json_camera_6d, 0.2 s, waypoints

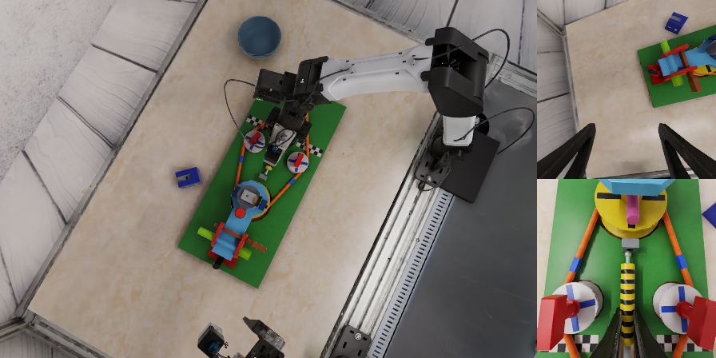R 27 -81 820, -24 56 79, -90 -43 3, 15. L -65 302 598, -48 -15 86, 65 -72 24, 80. Camera 845, 0 -13 -99
{"right": {"position": [0.027, -0.081, 0.820], "rotation": [-0.362, 0.705, -0.610, -0.900, -0.435, 0.032], "gripper": 0.015}, "left": {"position": [-0.065, 0.302, 0.598], "rotation": [-0.589, -0.675, -0.445, 0.649, -0.722, 0.237], "gripper": 0.080}}

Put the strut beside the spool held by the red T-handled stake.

{"right": {"position": [0.019, -0.071, 0.820], "rotation": [-0.384, 0.694, -0.609, -0.892, -0.449, 0.051], "gripper": 0.000}, "left": {"position": [-0.064, 0.301, 0.598], "rotation": [-0.595, -0.670, -0.444, 0.646, -0.727, 0.232], "gripper": 0.080}}
